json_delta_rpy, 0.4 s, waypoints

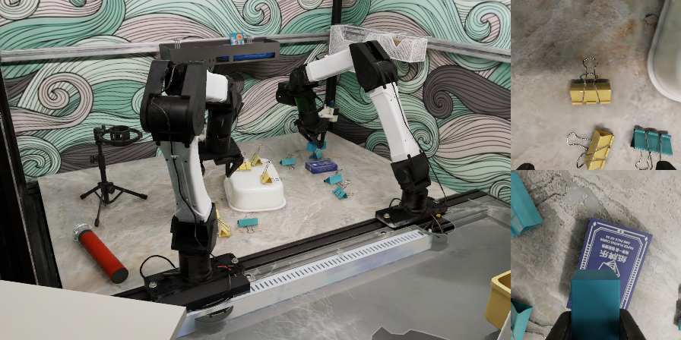R 399 -274 92, 7 -39 -92, -99 -17 0, 22. L 217 166 139, 33 -2 -95, -5 -100 0, 73. Camera -756 567 603, 81 -43 -39, -47 -88 0

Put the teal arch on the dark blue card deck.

{"right": {"position": {"x": -11.9, "y": -9.6, "z": 14.0}, "rotation": {"roll": -2.8, "pitch": -0.1, "yaw": -3.7}, "grip": 0.08}, "left": {"position": {"x": 0.9, "y": 1.8, "z": 2.0}, "rotation": {"roll": 0.0, "pitch": -0.2, "yaw": 0.0}, "grip": 0.79}}
